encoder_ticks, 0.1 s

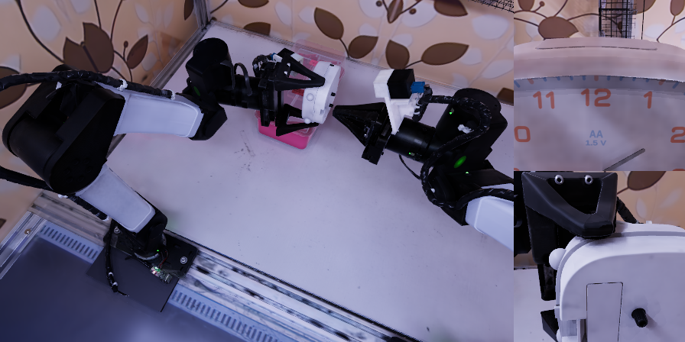R joints 32 86 50 28 -50 -6, 285 21 272, 14 99 -7, 99 -14 2, 0. L joints -14 84 36 56 67 -100, 287 73 272, 13 -99 6, 0 7 100, 92. Camera -111 2 701, 47 21 -86, 40 -91 -1
2410,3024,2623,2365,1479,1977,0,1887,3003,2462,2687,2816,912,92

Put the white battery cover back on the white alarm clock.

2424,3057,2653,2375,1486,1992,0,1887,3003,2462,2687,2816,912,51
